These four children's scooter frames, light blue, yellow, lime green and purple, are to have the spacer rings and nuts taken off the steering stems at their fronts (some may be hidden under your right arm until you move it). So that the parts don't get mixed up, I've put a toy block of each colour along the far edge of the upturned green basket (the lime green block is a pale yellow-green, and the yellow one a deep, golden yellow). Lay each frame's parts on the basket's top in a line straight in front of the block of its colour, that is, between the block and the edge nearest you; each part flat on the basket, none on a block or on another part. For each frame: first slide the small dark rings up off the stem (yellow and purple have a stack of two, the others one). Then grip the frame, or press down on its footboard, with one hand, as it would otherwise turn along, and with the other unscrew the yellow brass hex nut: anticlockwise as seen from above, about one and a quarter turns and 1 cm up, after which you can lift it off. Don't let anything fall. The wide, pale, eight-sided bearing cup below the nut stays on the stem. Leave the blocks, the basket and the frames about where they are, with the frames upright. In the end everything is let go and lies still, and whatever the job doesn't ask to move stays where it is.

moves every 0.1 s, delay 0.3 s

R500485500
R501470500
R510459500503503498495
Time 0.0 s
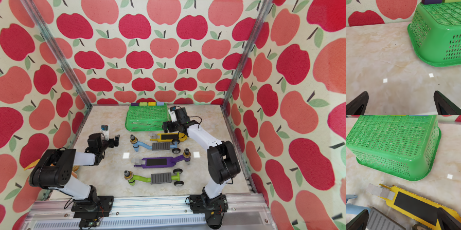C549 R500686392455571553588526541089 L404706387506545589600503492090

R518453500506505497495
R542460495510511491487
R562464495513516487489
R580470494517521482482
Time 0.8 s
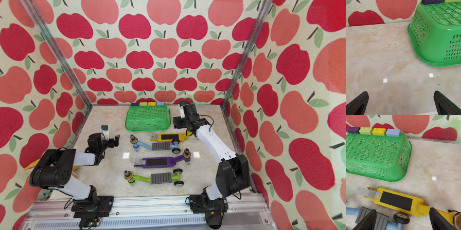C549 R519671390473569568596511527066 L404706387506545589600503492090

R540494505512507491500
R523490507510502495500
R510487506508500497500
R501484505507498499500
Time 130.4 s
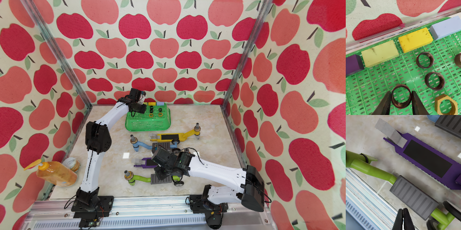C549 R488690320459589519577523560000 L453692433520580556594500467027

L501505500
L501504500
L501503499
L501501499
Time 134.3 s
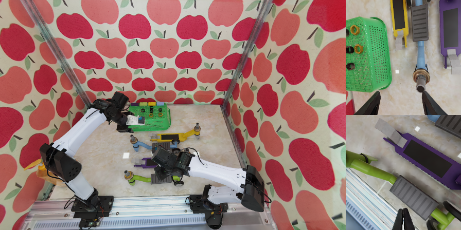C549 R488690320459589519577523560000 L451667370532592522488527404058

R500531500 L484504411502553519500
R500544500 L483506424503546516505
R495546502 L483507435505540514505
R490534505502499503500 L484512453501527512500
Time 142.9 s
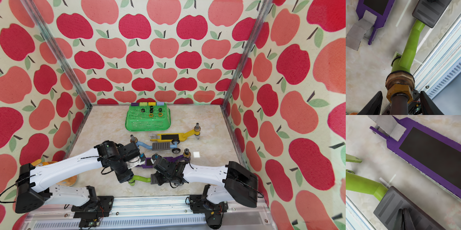C549 R484711321453586521575526561000 L449688315505600499545497411051

R545539480489500478500 L502497501508623499500
R545538480489501478500 L502497500507597499500
R545538480489501478500 L502497500505572499500
R545539480489500478500 L502498500503546499500
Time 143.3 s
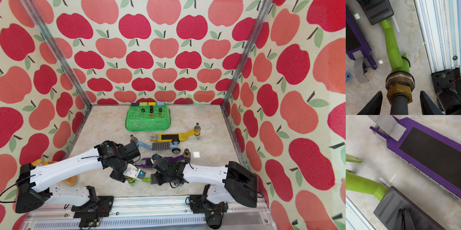C549 R484711321453586521575526561000 L449688315505600500459502409051

R545539480489500478500 L502497500502525499500
R545539480489500478500 L502497500501513499500
R545538480489501478500 L502497500500507499500
R545538480489500478500 L502498500500504498500
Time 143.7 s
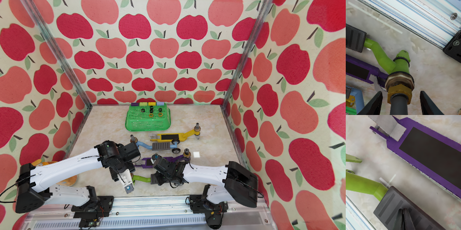C549 R484711321453586521575526561000 L449688315505600500412504452051

R545539480489501478500 L503498500500503498500
R545539480489500478500 L502498499
R545539480489500478500 L502498499
R545539480489500478500 L501498499
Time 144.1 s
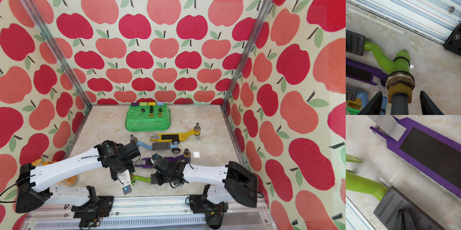C549 R484711321453586521575526561000 L449688315505600501409505459051

R545538480489500478500 L501499499
R545539480489501478500
R545539480489500478500
R545538480489500478500
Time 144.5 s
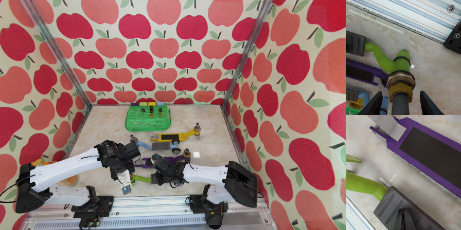C549 R484711321453586521575526561000 L449688315505600501408505461051

R545538480489500478500
R545539480489501478500
R545539480489501478500
R545539480489500478500
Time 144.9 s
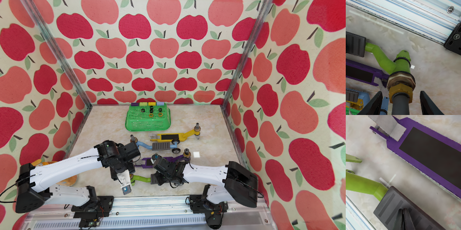C549 R484711321453586521575526561000 L449688315506600500408505461051

R545539480489500478500
R545539480489501478500
R545538480489500478500 L500500500500499500467
R545539480489500478500 L500500500500499500467
R545539480489500478500 L500500500500499500482
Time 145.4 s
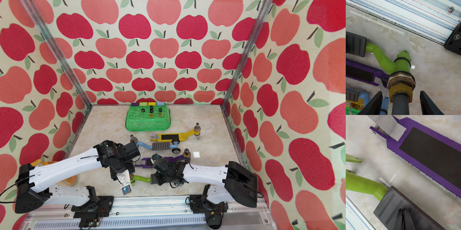C549 R484711321453586521575526561000 L449688315506600500408506461051

R545538480489501478500 L500500500500499501490
R545538480489501478500 L500501500498478501490
R545539480489501478500 L500502500497457500490
R545539480489501478500 L499501500495430500490
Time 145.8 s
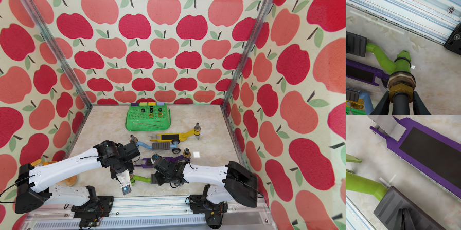C549 R484711321453586521574526561000 L449688315506600500408506461030

R545538480489501478500 L499501500494413500490
R545539480489500478500 L499501500493402500490
R545539480489501478500 L499500500492396500490
R545539480489501478500 L499500500492391500490
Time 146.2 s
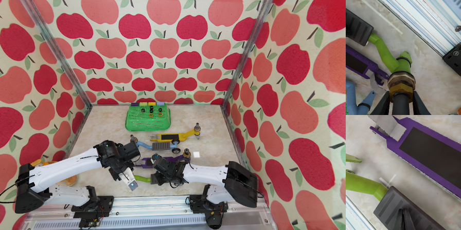C549 R484711321453586521574526561000 L449687315506600500431505427030

R545539480489501478500 L499500500491387500490
R545539480489501478500 L499500500491383500490
R545539480490501478500 L499500500490379500490
R545539480490501478500 L499500500490375500490
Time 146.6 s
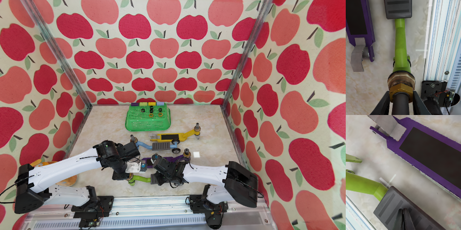C549 R484711321453586521574526561000 L449687315506600501514500401030

R545539481490501478500 L500500500490370500490
R545539480489501477500 L500500500489366500490
R545539480489501477500 L500500500489361500490
R545539481489501477500 L500500500490375500490
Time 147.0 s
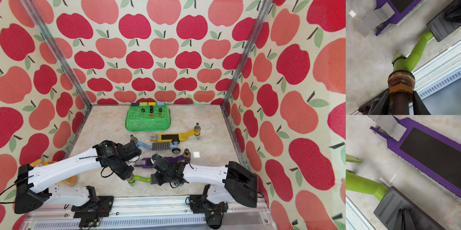C549 R484711321453585521574526562000 L449687315506600500586495449030

R545538481490501478500 L500500500491389500490
R545538481489501478500 L500501500493415501490
R545538481489501477500 L500501500495440501490
R545539480490501477500 L500501500497464501490
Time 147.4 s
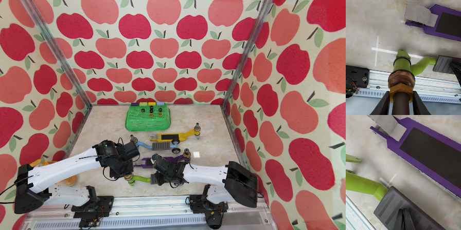C549 R484711321453585521574526562000 L448687315506600500593494536030

R545538481490501477500 L500501500498481501490
R545538481490501477500 L500501500499490501490
R545539481489501478500 L500501501499495501490
R545539481489501477500 L500501500499497501523
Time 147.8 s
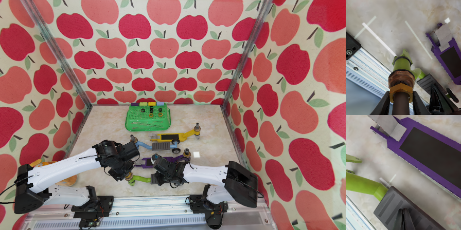C549 R484711321453585521574526562000 L448687315506600500559497581030

R545539480489501477500 L500501500500499501523
R545539481489501477500 L501501501500500501516
R545538481489501478500 L500501502
R545538481489501477500 L500501503
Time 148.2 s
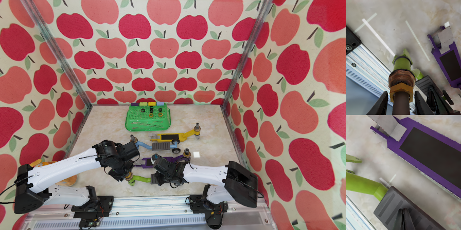C549 R484711321453585521574526562000 L449687314507600499554497584043

R545538480489501478500 L500500502
R545538481489501478500 L500500502
R545539481489501477500 L499500502
R545539481489501477500 L499499502503526500500
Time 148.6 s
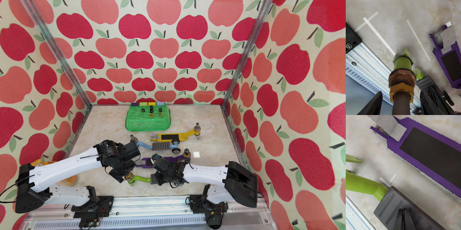C549 R484711321453585521574526562000 L449687314506600498553498585051

R545538481489501478500 L499498502505551500500
R545538481489501478500 L499498501507582500500
R545539480489501477500 L499499501508603500500
R545539480489501477500 L499499500509617501500
R545539481489501477500 L499499500510628501500
R545539481489501477500 L499499500511638501500
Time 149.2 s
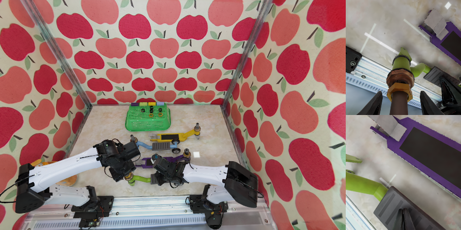C549 R484711321453585521574526562000 L449687315506600499586495552051

R545538481489501478500 L498500501511648501500
R545538481489501478500 L498500501512659501500
R545538480489501477500 L498500500512669501500
R545539480489501477500 L498500500512658501500
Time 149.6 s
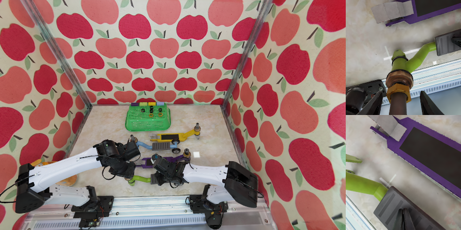C549 R484711321453585521574526562000 L449687315506600499594494466051

R545538481489501478500 L499500500511647501500
R545539481489501477500 L499500500509622501500
R545539481489501477500 L499500499506597501500
R545539480489501477500 L500500499504571500500
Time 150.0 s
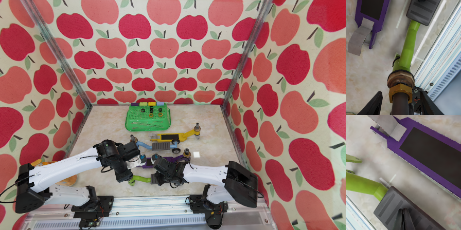C549 R484711321453585521574526562000 L449687315506600500533498406051

R545538481489501478500 L500500499502546500500
R545538481489501478500 L500500498501525500500
R545539481489501477500 L500500498500514500500
R545539480489501477500 L500500498500507500500
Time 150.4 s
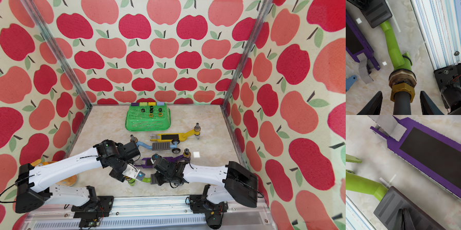C549 R484711321453585521574526562000 L449687315505600501457503410051

R545538481489501478500 L500499498499504499500
R545539481489501477500 L500500498499503499500
R545539480489501477500
R545538481489501478500 L501500498
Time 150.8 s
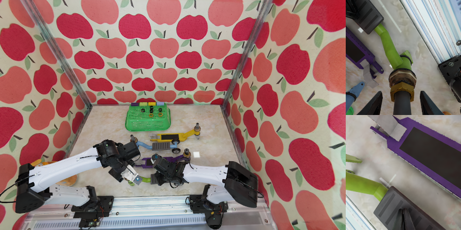C549 R484711321453585521574526562000 L449687316505600501444504417051

R545538481489501477500 L501500498
R545539480489501477500 L501500498
R545539480489501478500
R545539481489501477500
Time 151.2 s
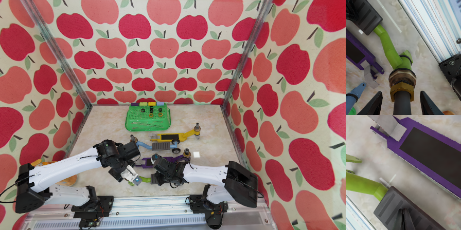C549 R484711321453585521574526562000 L449687316505600501442504419051

R545538481489501477500
R545538480489501478500
R545538481489501478500
R545538481489501477500 L499500500500496500467
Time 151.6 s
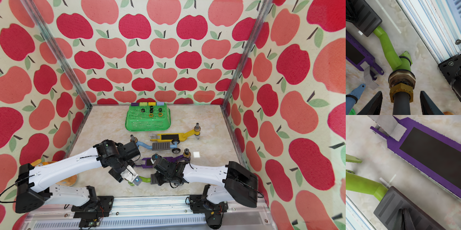C549 R484711321453585521574526562000 L449687315506600500442504419051

R545539480489501477500 L499500500500492500467
R545538481489501478500 L499500500500492500482
R545539481489501477500 L500500500500494500489
R545539481489501477500 L500500500498473500489
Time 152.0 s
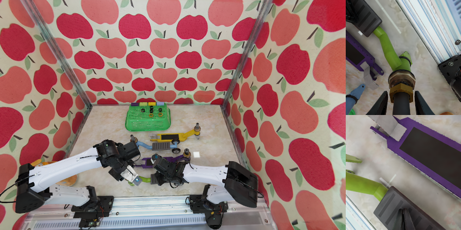C549 R484711321453585521574526562000 L449687315506600500442503418033

R545539481489501477500 L500501500497451500489
R545538481489501478500 L500500500495424500490
R545538480489501478500 L500500500493404500490
R545539480489501477500 L500500500492392500490
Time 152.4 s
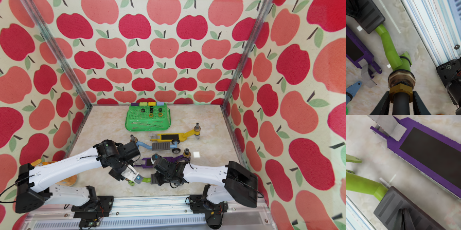C549 R484711321453585521574526562000 L449687315506600500454503411030

R545539480489501477500 L500500500492384500490
R545538481489501478500 L500500500491376500490
R545538481489501477500 L500500500491368500490
R545539481489501477500 L500499500490360500490
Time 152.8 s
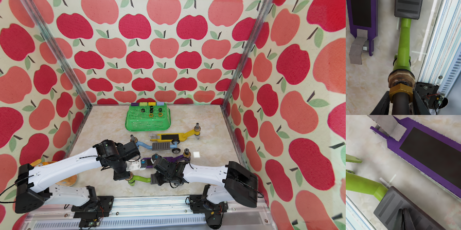C549 R484711321453585521574526562000 L449686315505600500530498405030

R545539481490501477500 L500499500489352500490
R545538481490501477500 L500500501490364500490
R545538481490501477500 L500500501491376500490
R545539481490501477500 L500500501493401500490
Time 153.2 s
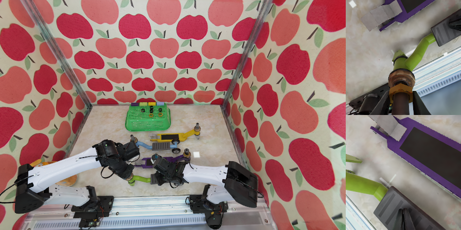C549 R484711321452585521574526562000 L449686315505600500592495462030

R545539481490501477500 L500500501495426500490
R545538481490501477500 L500500501496451501490
R546538481490501477500 L500501501498472501490
R546539481490501477500 L500501501499485501490
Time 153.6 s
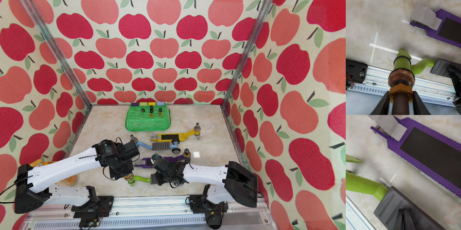C549 R484711321452585521574526562000 L448686315506600499589495545030

R545538481490501477500 L500501501499491501490
R545538481490501477500 L500501501500494501535
R545539481490501477500 L500501501500496501535
R545538481490501477500 L500501501500498501523
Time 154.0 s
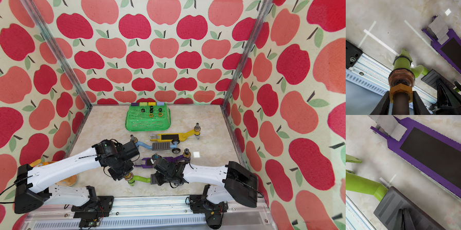C549 R484711321452585521574526562000 L448686315506600499572496569030

R545538481490501477500 L500501502
R545539481490501477500 L499501502
R545539481490501477500
R546539481489501477500 L499499502
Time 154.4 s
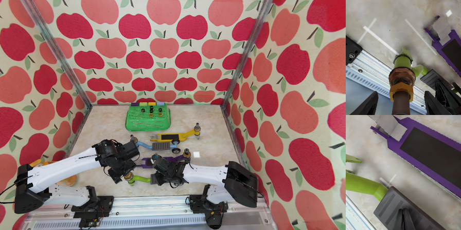C549 R484711321452585521574526562000 L449686314507600498569497572063

R546538481490501477500 L499498502
R545538481490501477500 L499498502503527500500
R545538481490501477500 L500498502505554500500
R545538481489501477500 L500499502508588500500
R546539481489501477500 L500499502509612500500
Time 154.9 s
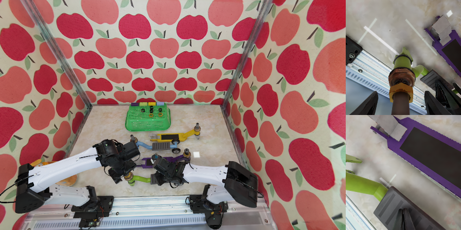C549 R484711321452585521574526562000 L449686314506600498570497571063

R545538481490501477500 L499499502510628500500
R545538481490501477500 L499499501511642500500
R540534483490501480500 L499499501511632501500
R534529485491501482500 L499499501510623501500
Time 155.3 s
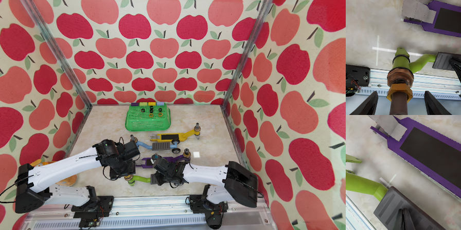C549 R484711321452585521574526562000 L449686314506600498599494511063

R529524488492501484500 L499499501511598498500
R524520490493501486500 L499499501510573494500
R519516492494501488500 L499499501511548488500
R515513494495501489500 L500499501510527483500
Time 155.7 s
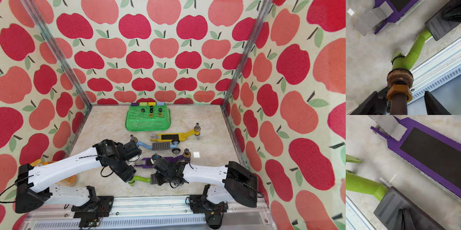C549 R484711321453586521574526562000 L449686315506600499573495432063

R510508496496501492500 L502499500510515478500
R505504498497501494500 L507499501509509474500
R506495498497501495500 L509499501508506473495
R506486498498501495500 L512497501508505474495
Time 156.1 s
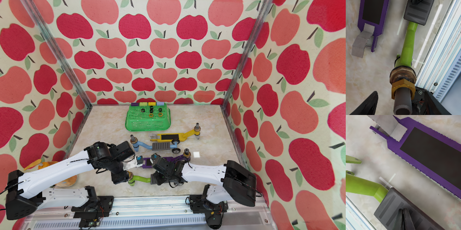C549 R483711321454586520575525561000 L447686315516599504535499406064

R506476498498501496500 L514496501507505477500
R503467499 L514496501506505480500
R501471500 L513497502504505485500
R502480500 L511497501503505490500
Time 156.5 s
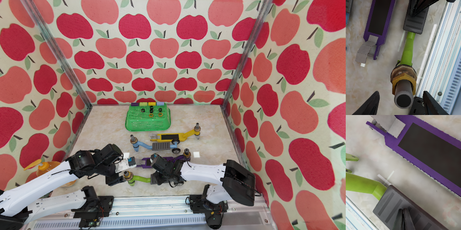C549 R485710321458589518576523561000 L446686315537592512533499405059

R503490499 L510497501502505493500
R502492500 L509498501502504495500
R500490501 L508499501502503495500
R499490502 L507499501502503495500
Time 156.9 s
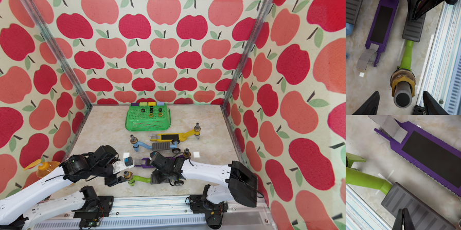C549 R485705321459589518576523561000 L447685315547587514531499405059

R498490502 L506499500501503496500
R498492502 L504499500501502498500
R499496502 L503499500
R500499501 L501500500
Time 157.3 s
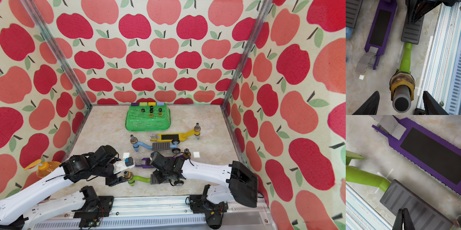C549 R485704320460590518576522561000 L448685315549586514529498404059

hold
hold
hold
L499502499
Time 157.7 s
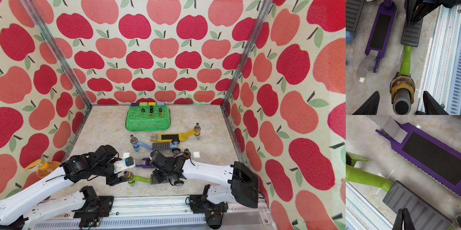C549 R485702321459589518576523561000 L449685316551585514528499404059

L499502498
L499502498500499500487
L500501499500499500487
L500500500500499500493
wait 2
